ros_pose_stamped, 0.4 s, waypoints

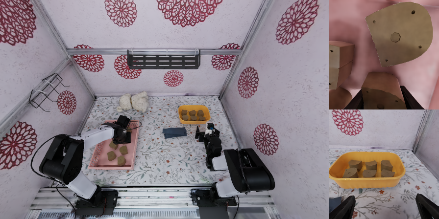R 364 -308 107, 98 -6 -19, -5 -100 5, 88. L 323 220 23, 22 3 -97, 10 -100 -1, 44. Camera -52 -41 799, 64 -1 -77, -1 -100 0
right_pose: {position: {x: 0.3640, y: -0.3083, z: 0.1067}, orientation: {x: 0.771, y: -0.004, z: 0.635, w: 0.034}}
right_gripper: {position: 0.0876}
left_pose: {position: {x: 0.3230, y: 0.2198, z: 0.0227}, orientation: {x: -0.992, y: -0.048, z: -0.112, w: 0.009}}
left_gripper: {position: 0.0438}

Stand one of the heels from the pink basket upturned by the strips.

left_pose: {position: {x: 0.3248, y: 0.2198, z: 0.0646}, orientation: {x: -0.986, y: -0.050, z: -0.156, w: -0.007}}
left_gripper: {position: 0.0297}
